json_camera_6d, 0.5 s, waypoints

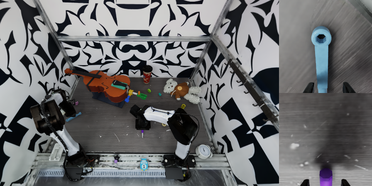R 21 258 897, -2 61 80, 100 2 2, 35. L -516 163 953, -3 58 82, -60 -67 45, 33. Camera 897, 1 -61 -79
{"right": {"position": [0.021, 0.258, 0.897], "rotation": [0.003, -0.795, 0.606, 1.000, 0.017, 0.018], "gripper": 0.035}, "left": {"position": [-0.516, 0.163, 0.953], "rotation": [-0.800, 0.474, -0.368, -0.599, -0.665, 0.445], "gripper": 0.033}}

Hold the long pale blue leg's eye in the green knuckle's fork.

{"right": {"position": [0.022, 0.271, 0.907], "rotation": [-0.004, -0.794, 0.608, 1.000, 0.010, 0.020], "gripper": 0.035}, "left": {"position": [-0.514, 0.182, 0.968], "rotation": [-0.800, 0.470, -0.373, -0.600, -0.641, 0.478], "gripper": 0.033}}
